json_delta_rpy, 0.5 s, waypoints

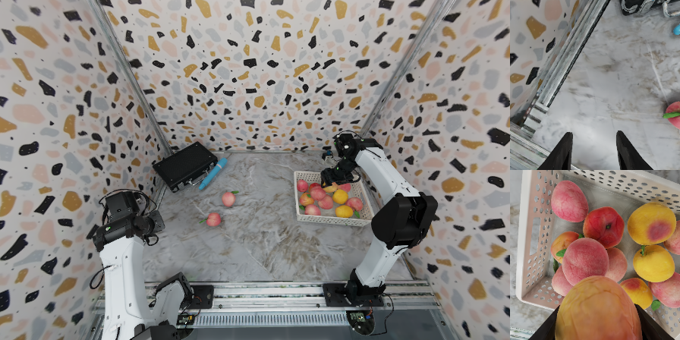R 380 -274 172, 9 7 -99, 22 -97 -5, 64. L 199 421 175, 42 24 -87, 51 -86 1, 40. Camera -57 65 790, 64 -2 -77, -1 -100 2

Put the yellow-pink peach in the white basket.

{"right": {"position": {"x": 29.4, "y": -52.1, "z": -47.9}, "rotation": {"roll": 1.8, "pitch": -0.8, "yaw": 3.2}, "grip": 0.46}, "left": {"position": {"x": -0.1, "y": 0.4, "z": 0.1}, "rotation": {"roll": 0.4, "pitch": 0.1, "yaw": -0.1}}}
